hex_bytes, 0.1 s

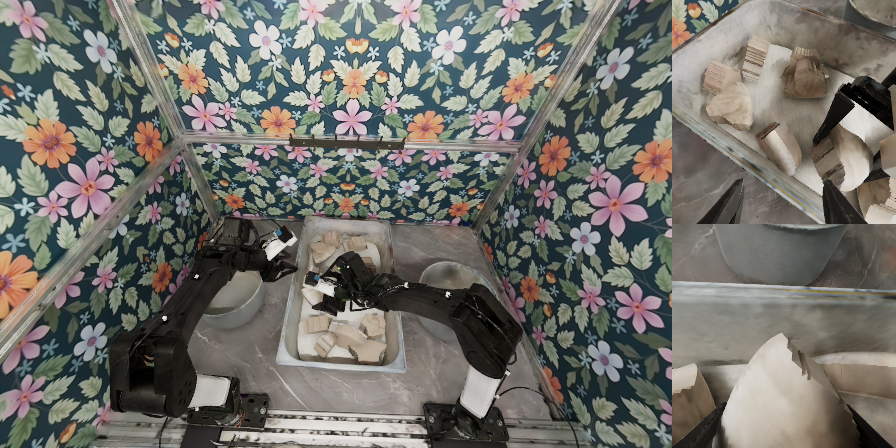R -42 741 404, -72 66 22, 16 -16 97, 73. L -127 642 454, 70 61 36, 47 -1 -88, 52. Camera 865, 1 72 69, 100 -1 0

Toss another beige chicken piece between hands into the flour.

8007F782380A7EF7F038C8047EE81480E8028216CD
